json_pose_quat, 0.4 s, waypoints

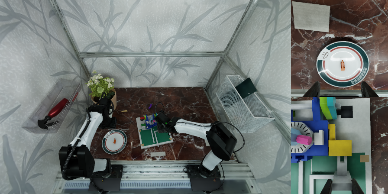R 278 -68 63, 41 8 -91, 18 -98 -1, 28. L 244 297 153, 13 0 -99, 0 -100 0, 59. Camera -125 54 902, 64 0 -77, 0 -100 -1
{"right": {"position": [0.278, -0.068, 0.063], "rotation": [0.023, -0.972, -0.087, -0.215], "gripper": 0.028}, "left": {"position": [0.244, 0.297, 0.153], "rotation": [0.000, 0.998, 0.001, 0.067], "gripper": 0.059}}

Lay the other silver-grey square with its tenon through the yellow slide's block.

{"right": {"position": [0.291, -0.066, 0.064], "rotation": [0.025, -0.972, -0.092, -0.215], "gripper": 0.000}, "left": {"gripper": 0.060}}
